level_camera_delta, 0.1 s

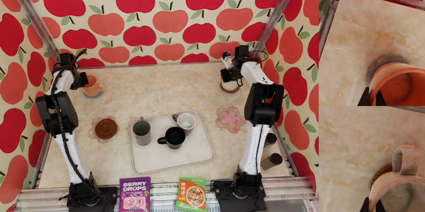R 340 804 701, -11 88 47, 97 -2 26, 10. L -432 807 670, -14 87 47, 95 -2 31, 9. Camera 890, -1 84 54, 100 2 0

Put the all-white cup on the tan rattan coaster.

R502498509503500499490 L502501504502500499491
